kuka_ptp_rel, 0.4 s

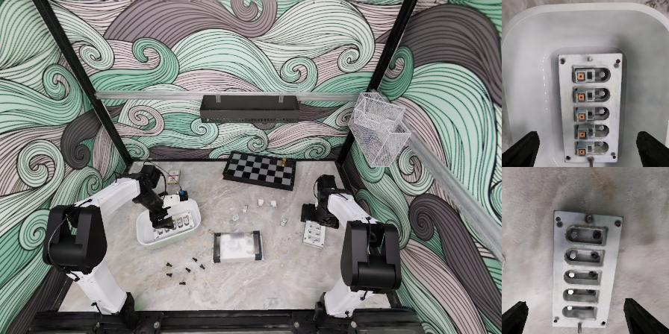R joints -4 94 61 -44 1 8, 332 -333 76, 24 -4 -97, -22 -98 -1, 90. L joints -2 103 74 -56 13 65, 345 249 86, 9 -23 -97, -93 -36 0, 91. Camera -123 -65 854, 69 -1 -72, 0 -100 1

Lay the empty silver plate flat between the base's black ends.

R: PTP_REL {A1 -0.21, A2 1.85, A3 -1.73, A4 3.36, A5 -0.11, A6 1.32}
R: GRIP(90.8)
L: PTP_REL {A1 -0.11, A2 -0.14, A3 -0.03, A4 -0.16, A5 0.06, A6 -0.02}
